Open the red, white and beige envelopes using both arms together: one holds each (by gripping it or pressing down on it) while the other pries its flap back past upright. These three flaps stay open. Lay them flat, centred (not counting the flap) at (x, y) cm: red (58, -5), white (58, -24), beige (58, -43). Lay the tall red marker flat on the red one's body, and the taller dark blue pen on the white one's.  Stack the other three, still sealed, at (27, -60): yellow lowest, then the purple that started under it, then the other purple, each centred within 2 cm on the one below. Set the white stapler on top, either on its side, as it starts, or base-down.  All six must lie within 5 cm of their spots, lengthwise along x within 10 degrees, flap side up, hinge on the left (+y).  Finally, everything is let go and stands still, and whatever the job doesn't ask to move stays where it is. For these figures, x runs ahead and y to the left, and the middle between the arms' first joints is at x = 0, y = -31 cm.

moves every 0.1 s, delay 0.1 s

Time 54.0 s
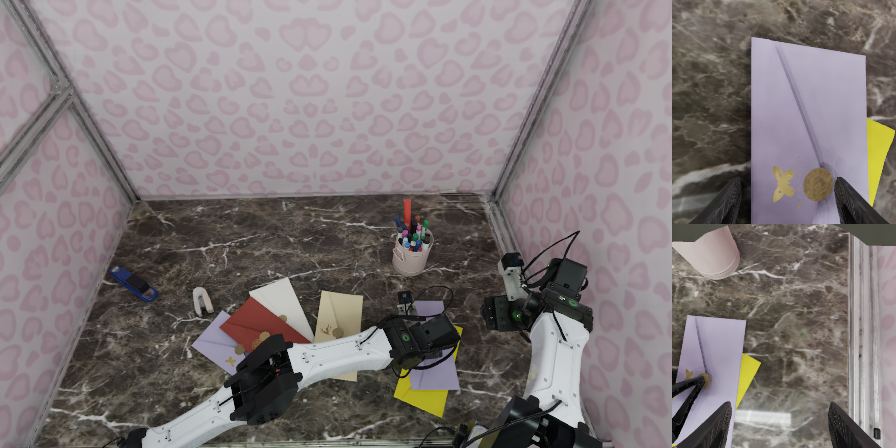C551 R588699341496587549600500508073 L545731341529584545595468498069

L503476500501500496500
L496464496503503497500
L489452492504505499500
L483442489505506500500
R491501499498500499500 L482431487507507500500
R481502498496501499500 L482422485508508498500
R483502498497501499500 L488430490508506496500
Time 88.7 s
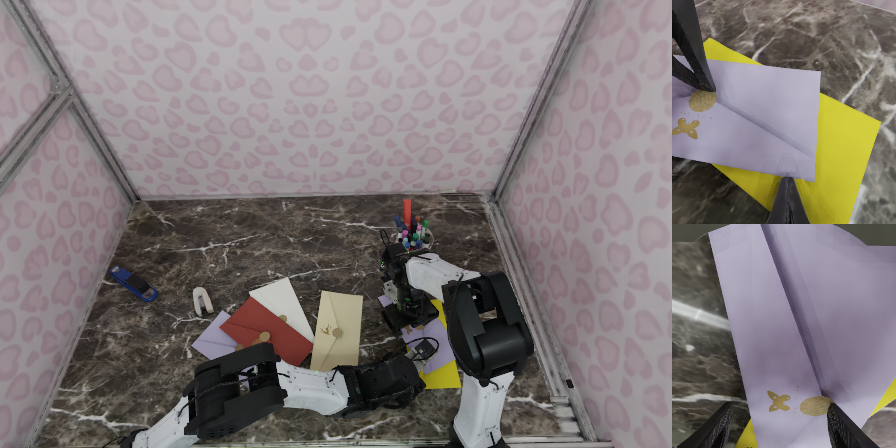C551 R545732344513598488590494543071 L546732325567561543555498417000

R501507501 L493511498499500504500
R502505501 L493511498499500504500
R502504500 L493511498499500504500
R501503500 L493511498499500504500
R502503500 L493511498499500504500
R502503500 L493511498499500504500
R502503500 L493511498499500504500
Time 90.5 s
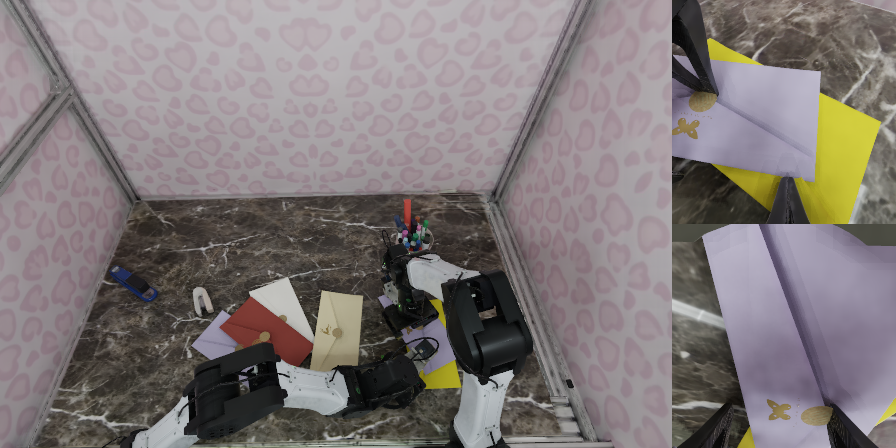C551 R545733344511599488590495543069 L546732325567561543555498417000

R501501499499500499494 L493511498499500504500
R501501500500500499494 L493511497499500504500
R500501500500500500494 L493511498499500504500
R500501500500500500494 L493511498499500504500
R500501499499500500494 L493511498499500504500
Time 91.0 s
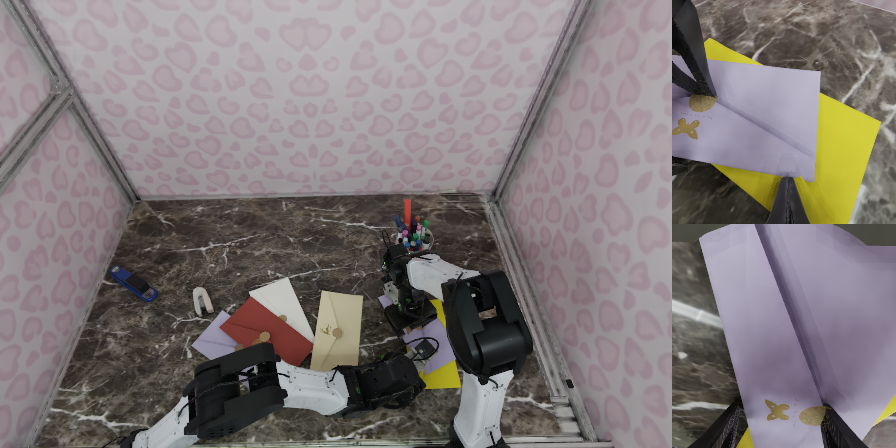C551 R546733344511599488590495543060 L546732325567561543555498417000

R500501499499500500494 L493511498499500504500
R499501499499500500494 L493511498499500504500
R499501499499500500494 L493511498499500504500
R499501499499500500495 L493511498499500504500
R499501499499500500495 L493511498499500504500
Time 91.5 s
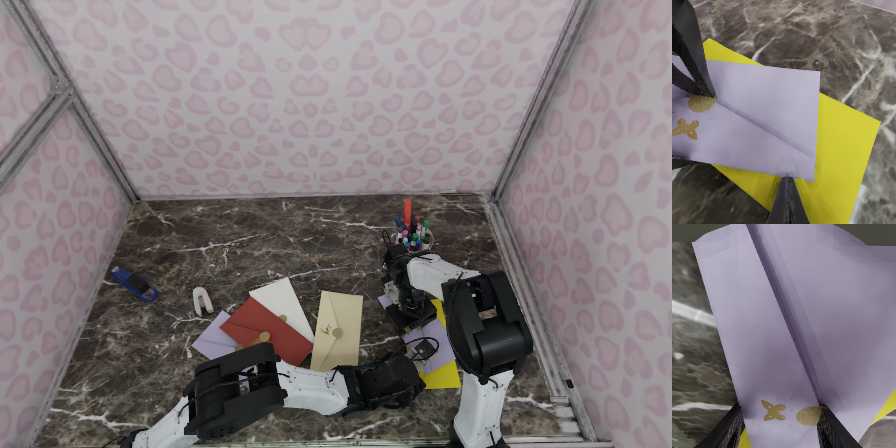C551 R546733344512599488590494543055 L546732325567561543555498417000

R499499499499500500507 L493511498499500504500
R499498499 L493511498499500504500
R498498502 L493511498499500504500
R497498504 L493511498499500504500
R496498505 L493511498499500504500
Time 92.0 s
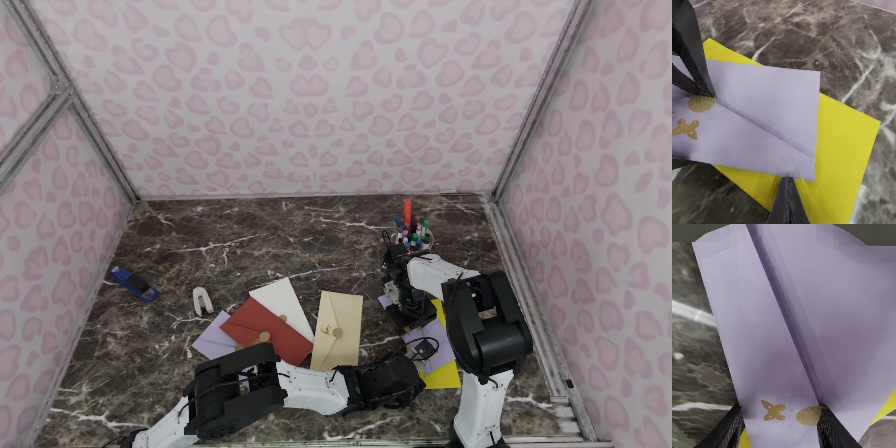C551 R546733344512599488590494543055 L546732325567561543555498417000

R495498508 L493511498499500504500
R495498511 L493511498499500504500
R495498511 L493511498499500504500
R496498510 L493511498499500504500
R495498510503501501500 L493511498499500504500
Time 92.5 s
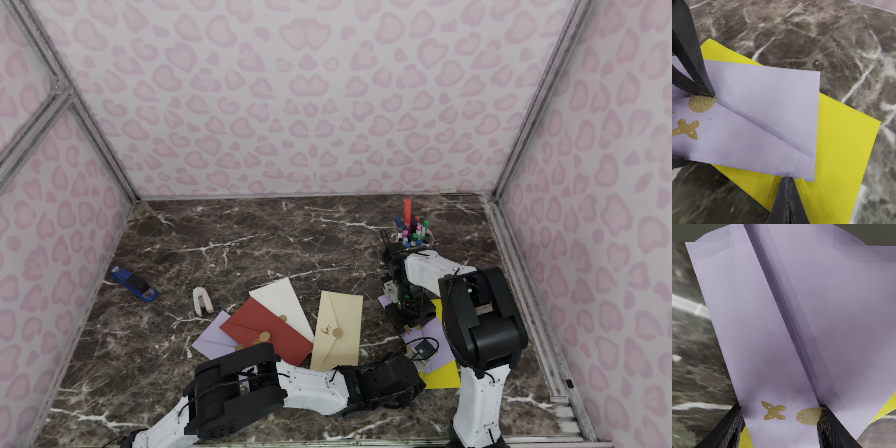C551 R546733344513598484590495544055 L546732325567561543555498417000

R495497510504501501500 L493511498499500504500
R496497510504501501500 L493511498499500504500
R495498510504501501500 L493511498499500504500
R495498510504501501500 L493511498499500504500
R495498510504501502500 L493512497499500504500
R495498510504501502500 L493511498499500504500
R495498510504500502500 L493511498499500504500
R495498510504500501500 L493512498499500504500
R495498510504500501500 L493511498499500504500
R495498510504501502500 L493511497499500504500
R495498510504501502500 L493511498499500504500
R497497506504501502500 L493512498499500504500
R499497502504500501500 L493513497499500504500
R500497499504500501500 L493513498499500504500
R500497498504500501500 L493513498499500504500
R500495499 L493513498499500504500
R499493500 L493513498499500504500
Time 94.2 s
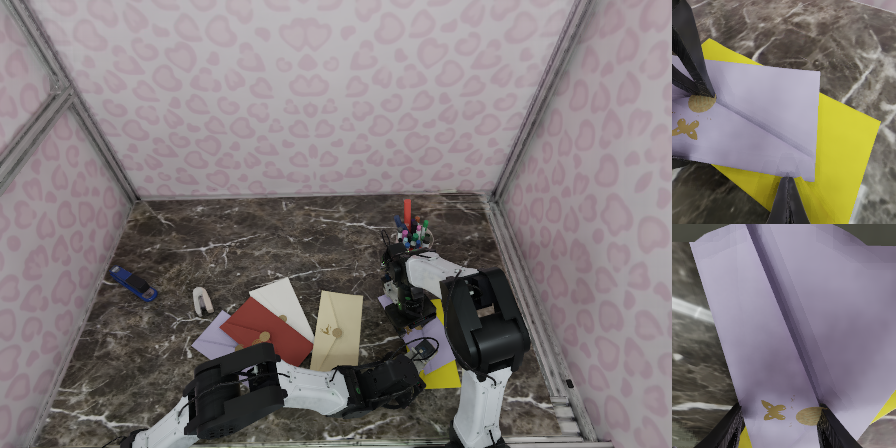C551 R546733344513598487590494544055 L546732325567561543555498417000

R500491500 L493513497499500504500
R500489500 L493513497499500504500
R500487500 L493513498499500504500
R499485500 L493513498499500504500
R499485500 L493513498499500504500
R499485500 L493513497499500504500
R499485500 L493513498499500504500
R499485500 L493513498499500504500
R500486500 L493513498499500504500
R500487500 L493513498499500504500
R500489500 L493514497499500504500
R499492500 L492515497498501505500
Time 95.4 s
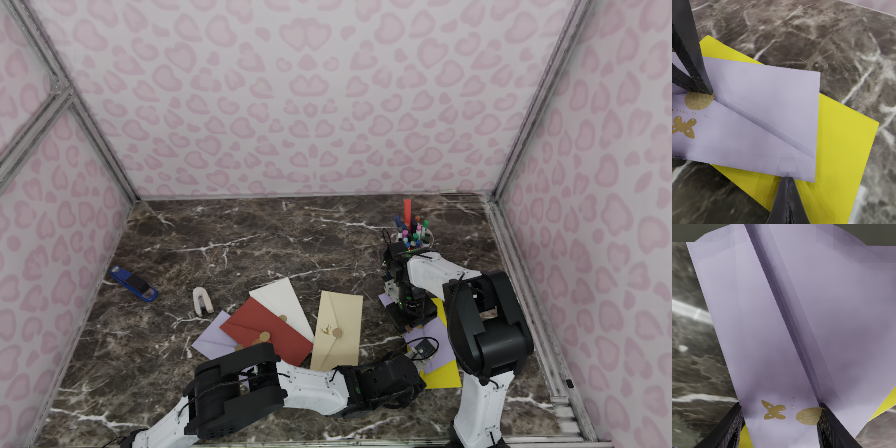C551 R546732344513598488590494544055 L547731326567561543556498417000

R499496500 L492515497498501505500
R498498500 L492516497498500505500
L491516497498500505500
L491516497498500506500
L491516498499500506500
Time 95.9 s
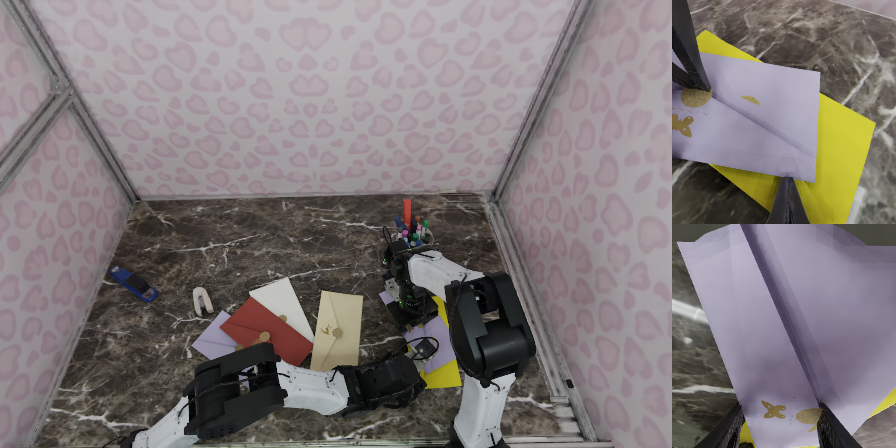C551 R546730344513598488590493543055 L547731326567560543556498417000

L491516497499500506500
L491516497498500506500
L491516497498500505500
L491516497498500506500
L491516497498500506500
R499505501 L491516497498500506500
R499509501 L491516497498500506500
R499511501 L494508498498500506500
R499513501 L497499498498500506500
R499513501500500501515 L491487494499500505500
R499513501500500501515 L485475490499500504500
R500511501500500500509 L478462493495499500500
R503509502 L474450496491497496500
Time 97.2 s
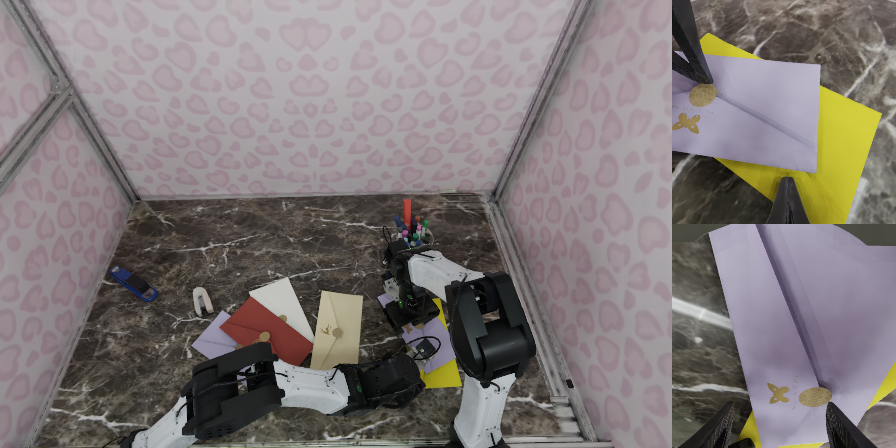C551 R545730344510599487590496543069 L544732325563566542556500417000

R504507502 L478438502489495489500
R505507502 L482427510487493483514
R505507502 L497428511492494480507
R505507503501500497500 L500422511492494477500
R505507503501500497500 L506428508495496477500
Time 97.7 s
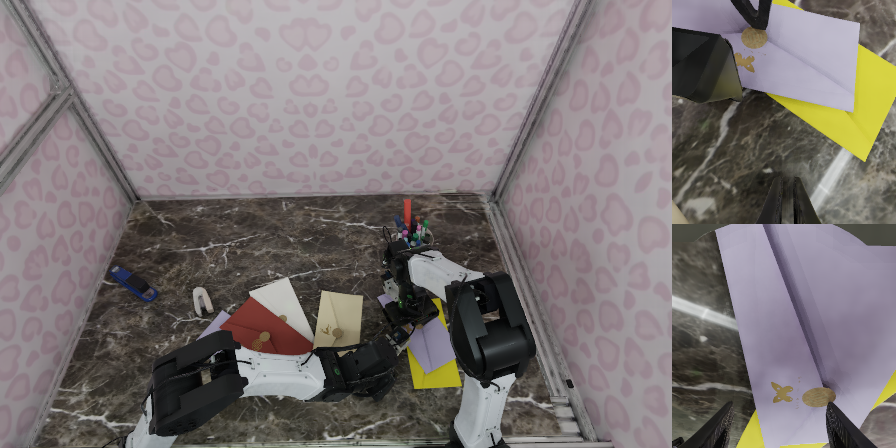C551 R545730344509599487590497543069 L528728326555577533562489422007

R505507503501500497500 L498441512491494476506
R504507503 L494450521489492474506
R504507503508499501500 L493460528487490472511
R503507502514499505500 L499462534487490470507
R502504501513499505500 L514452527494494471500
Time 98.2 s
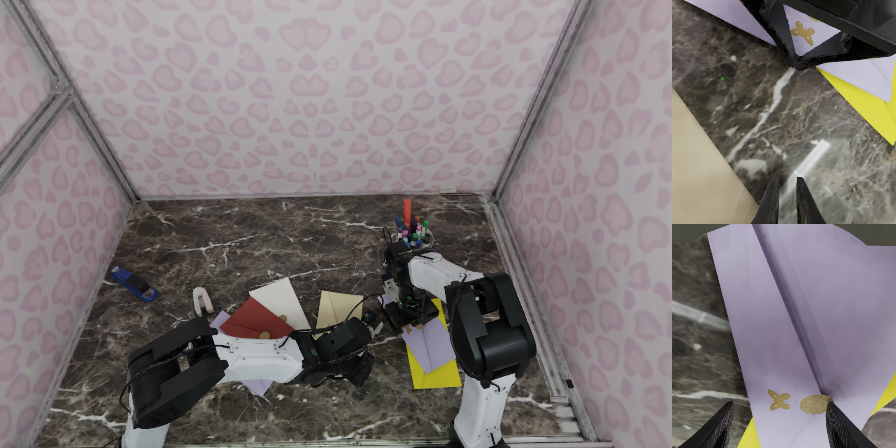C551 R545732343510599489590496543069 L516731330555580523570470436015

R498495511518498508500 L521449531495494470508
R497495516522498509500 L520455535493494472508
R498497511523497511500 L518458543490492472511
R496496510524497512500 L518460549489491473507
R494494515526497512500 L518461552489490475511
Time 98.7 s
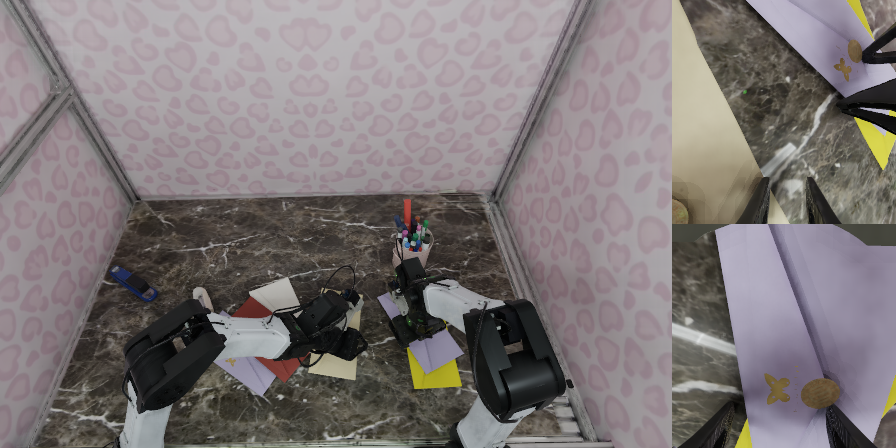C551 R547733341504600506591494542069 L513732339566574514570447452027

R493493518527496513500 L516463551488490477508
R492493518527496513500 L515465550488490478511
R492492518527496513500 L512467550487490480508
R492492518527496512500 L515471549487490481500
R492492517527495513500 L517476548486490483500
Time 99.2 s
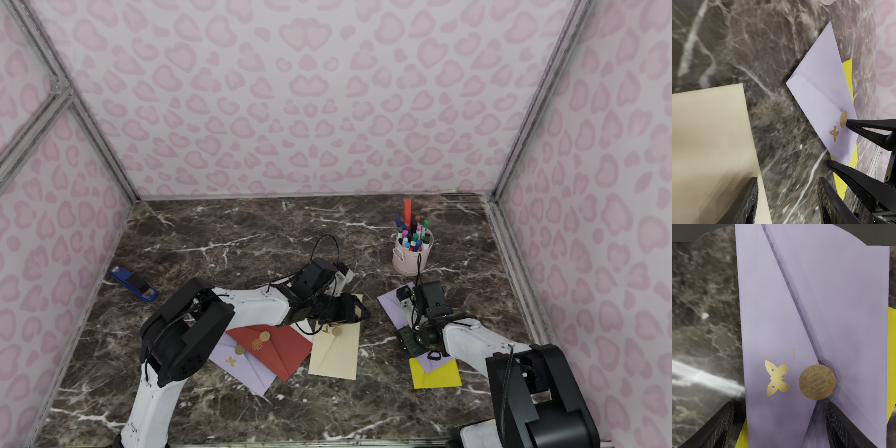C551 R547734340491593535591493540069 L515730357578562506562424481044

R492492516521496510500 L516476535493492486500
R492497514514496507500 L521481525494493488500
R492501512508496504500 L524484519494493489500
R494504509506497503500 L529486519494493489500
R495504506504497502500 L523485515498494491500
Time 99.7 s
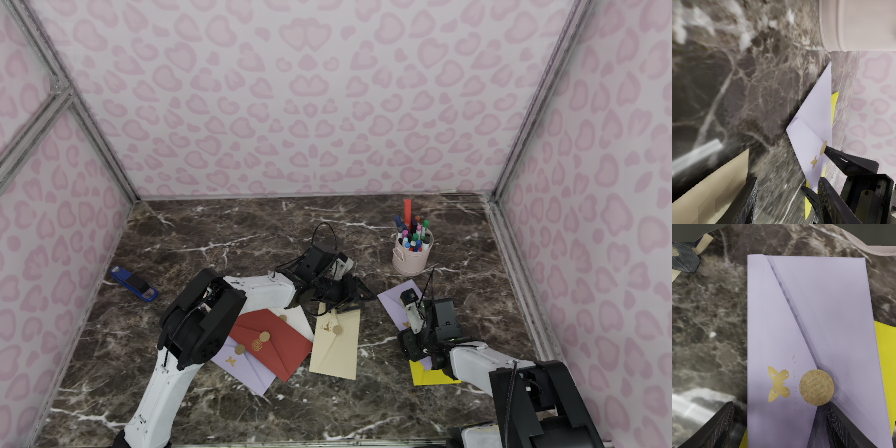C551 R546734344483584552591493541069 L520731366585553502553415503045

R497504502502497502500 L515485510501495494500
R498504500 L510486508503496496500
R498504498500498501495 L508486507505497496500
R498504498500498501495 L508486507506498497500
R498504498500498501495 L508486507506498497500
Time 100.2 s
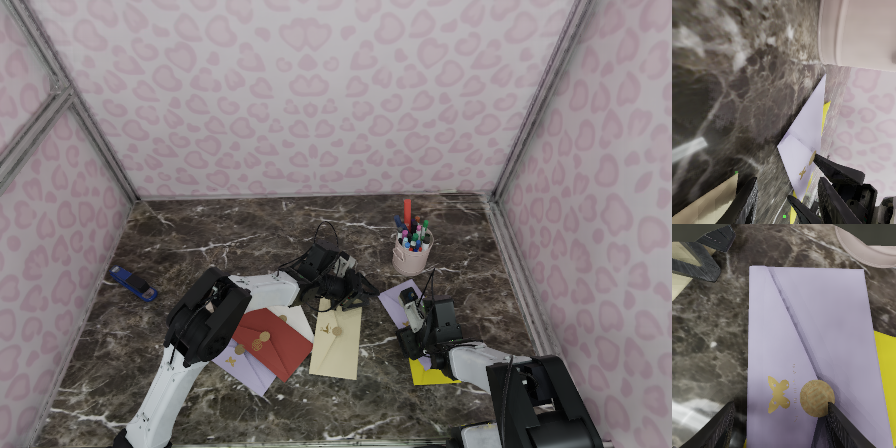C551 R546734345482582554591493541068 L522731368586550502550414510045

R498504498499498500495 L508487507506498497500
R499504497499499500495 L507487507506498497500
R499504496498499500495 L506487505505499497500
R500504496498499500495 L505487504504500497500
R500504495497500500495 L504488502503501497500
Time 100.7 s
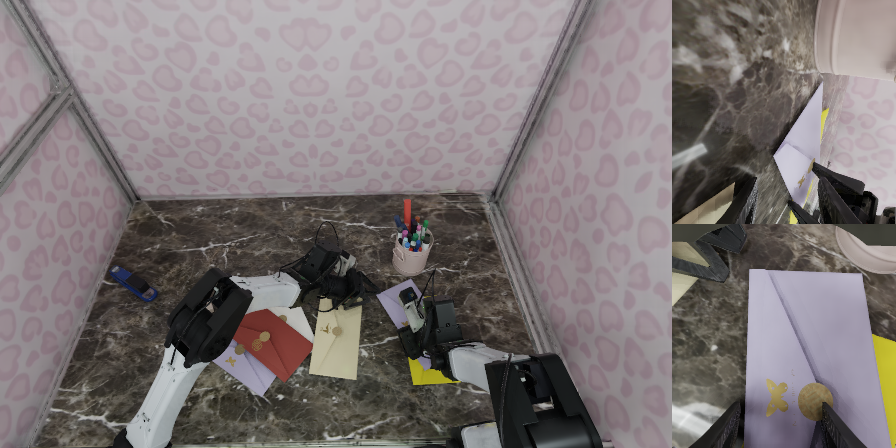C551 R545734346481581555590493542060 L523731369586551506550414509045

R500504495497500500495 L504488501502502497500
R499504495497500500495 L504488501502502497500
R500504495497500500495 L504489500502502497500
R500504495497500500495 L503489501502502497500
R501504496497500500495 L503489500502502497500
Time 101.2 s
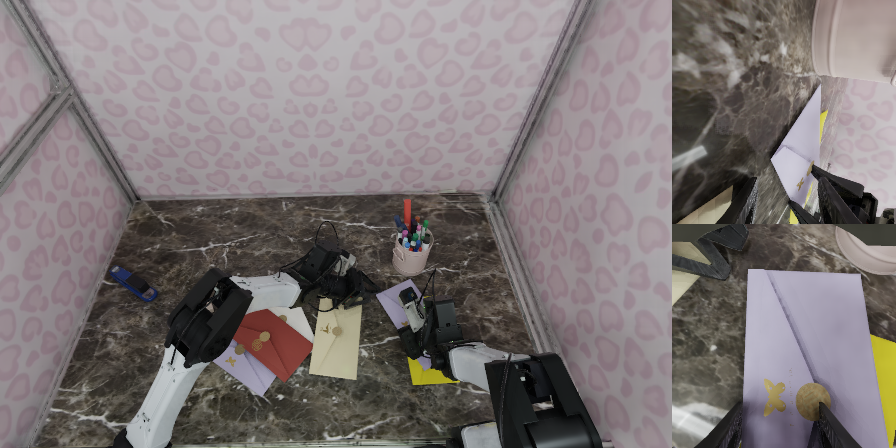C551 R546734346481581556590492542055 L523731370586551507550414508045

R500498496498500500508 L503491500501501498500
R500493497 L502492501
R500490497 L501493501
R500490499 L501494501
R499488502 L501495501
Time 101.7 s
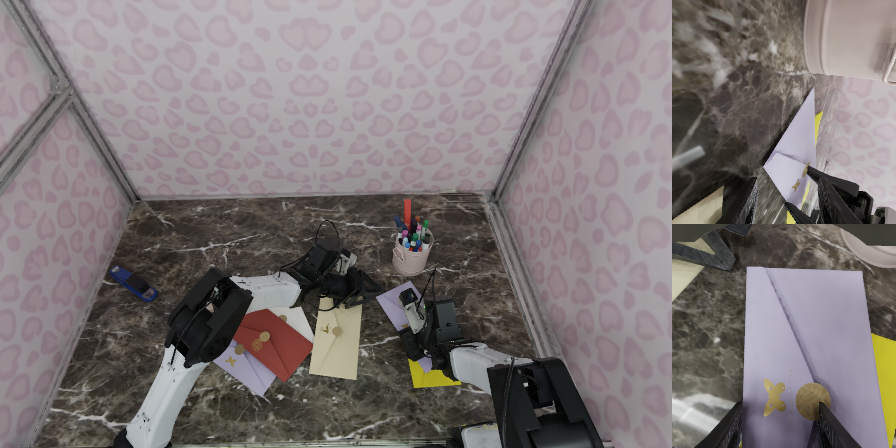C551 R546734344481583553590493543055 L523730370587549507549413508045

R499485504 L501495501
R499482506503501501500 L500495501
R500480508504501501500 L500496500
R499479512505501501500 L500497500
R499479515507501502500 L500497500
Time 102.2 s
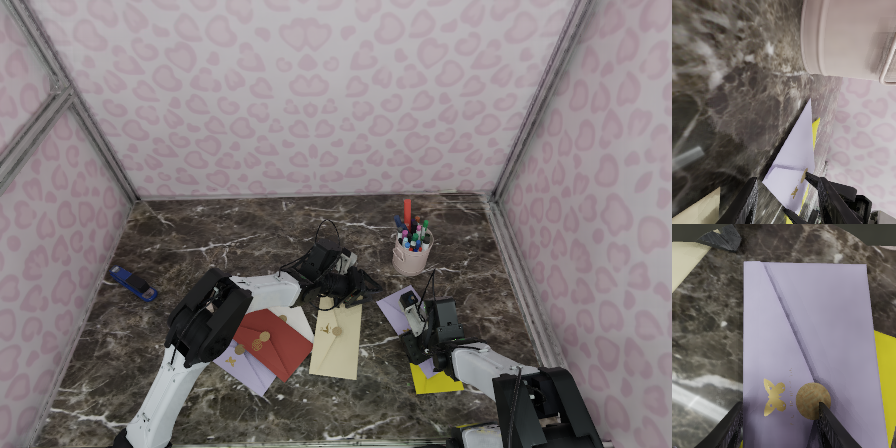C551 R546733341481586548590495544055 L524729370587549507548413507045

R498479517508501502500 L500497500
R497479518509501502500 L500497500
R497479518509501502500 L500497500
R497479519510501502500 L500497500
R498479519510501502500
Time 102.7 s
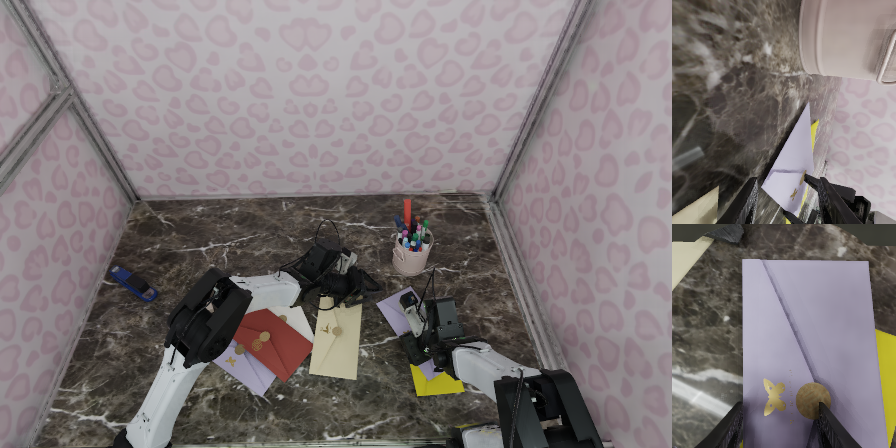C551 R546733340481587546590496544055 L524729370587549507548413507045

R498480520510501501500
R498482519509501501500
R499487515507501500500 L499502499
R501493509505501500500 L499502499
R501496505503501499500 L499502500
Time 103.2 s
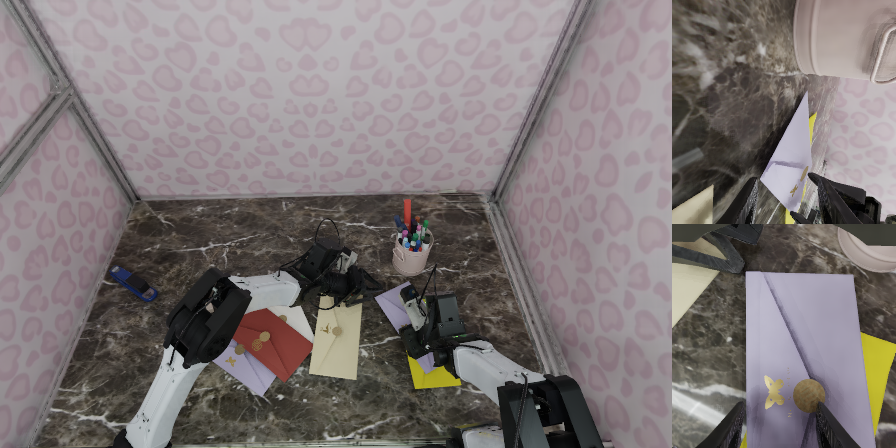C551 R545729344480583551590495543054 L524728370587548507548412507045

R502499503 L499502500
L499502500
R502501500 L499502500
R501502499
R501502499499500500508
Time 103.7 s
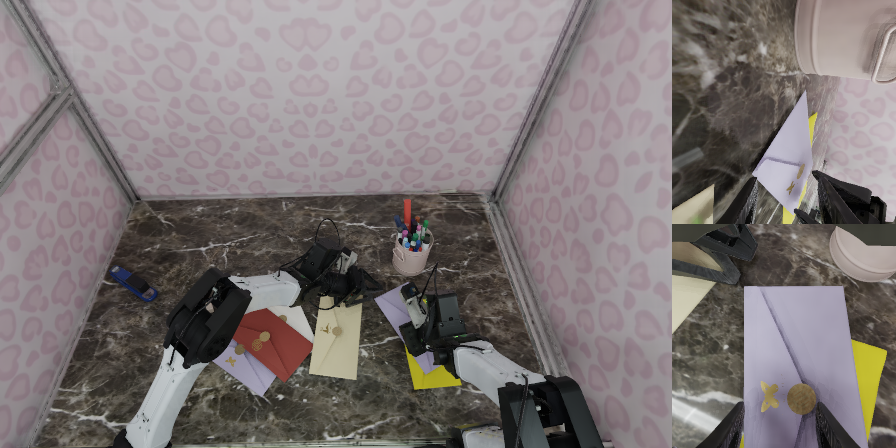C551 R546728345481582554590494542053 L524728370587548507548413507045

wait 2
R499501498
R499501498
R499501498499499500508
R499501498
R497502500499497500525
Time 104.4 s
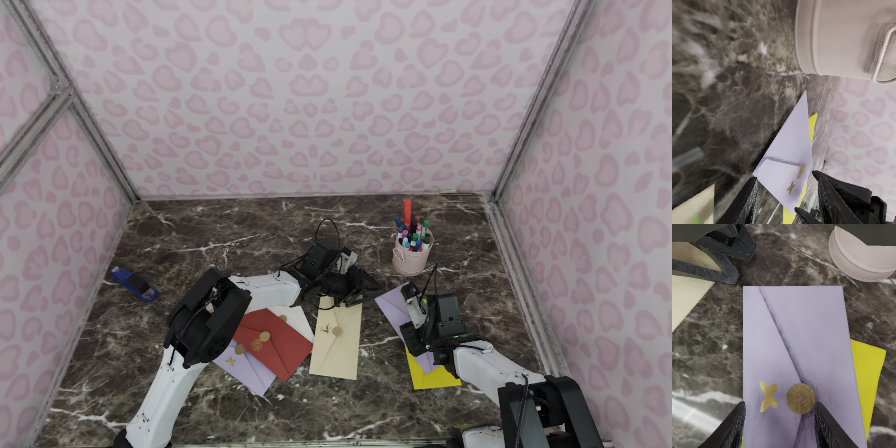C551 R546728345481582554591493542052 L524728370587549507548413507045

R495504501499494501526
R495509501499494501514
R497512502500496501500
R498509503501497501500
R499509502
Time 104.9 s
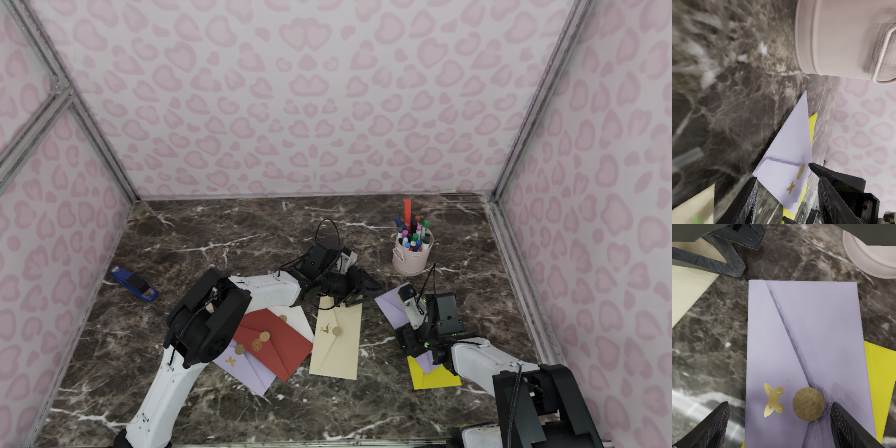C551 R545730345479583551589495545076 L524728370587549507548413507045

R499510499
R500511497
R501512494
R501512493
R501511492
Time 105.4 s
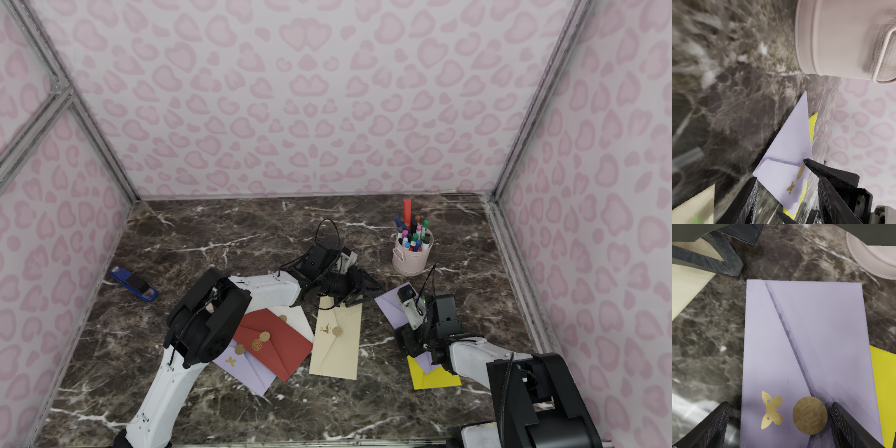C551 R544733346478582552589495546076 L524728370587549507548413507045

R501509493
R501507494
R501507493
R501508493
R501508493
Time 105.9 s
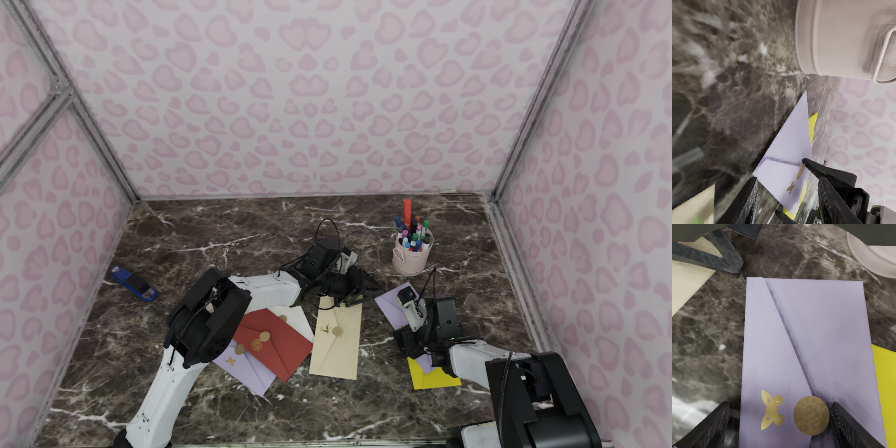C551 R544734346477582553589494546076 L524728370587549507548413507045

R501507493
R501507493
R501507493497500499500
R501507493497500499500
R501506493497500499500
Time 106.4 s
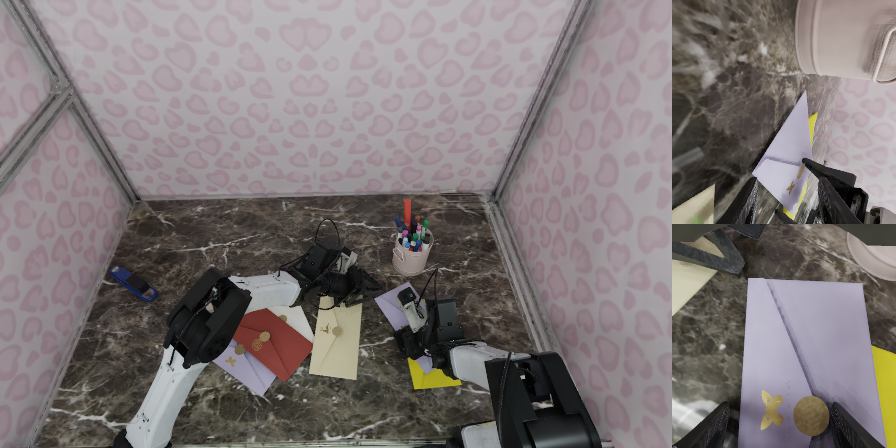C551 R544734346477580555588494547076 L524728370587549507548413507045

R501506493496501500500
R501506493496501500500
R501506493496500499500
R501506494496500499500
R501506494496500499500
R501506494497500499500
R501505495497500499500
R501505495497500499500
R501506494497500499500
R501504495497500499500
R501503496496500499500
R501503496496500499495
R501502497497500499495
R500502497497500500495
R500502497497500500495
